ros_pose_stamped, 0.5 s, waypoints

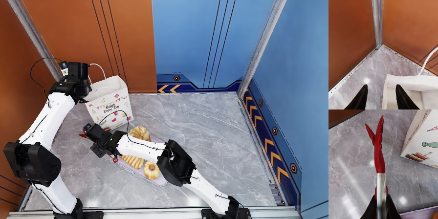R 304 254 105, 44 52 -74, 79 -62 3, 14. L 476 345 323, 68 52 -52, 61 -79 0, 40. Camera -141 -59 863, 66 0 -75, -2 -100 -1
right_pose: {position: {x: 0.3043, y: 0.2541, z: 0.1055}, orientation: {x: -0.836, y: -0.412, z: -0.332, w: 0.145}}
right_gripper: {position: 0.0144}
left_pose: {position: {x: 0.4762, y: 0.3446, z: 0.3230}, orientation: {x: -0.826, y: -0.280, z: -0.463, w: 0.160}}
left_gripper: {position: 0.0395}

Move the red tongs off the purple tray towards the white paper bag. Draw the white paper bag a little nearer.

right_pose: {position: {x: 0.2870, y: 0.2964, z: 0.0675}, orientation: {x: -0.807, y: -0.477, z: -0.302, w: 0.173}}
right_gripper: {position: 0.0000}
left_pose: {position: {x: 0.4762, y: 0.3446, z: 0.3230}, orientation: {x: -0.828, y: -0.281, z: -0.459, w: 0.160}}
left_gripper: {position: 0.0397}
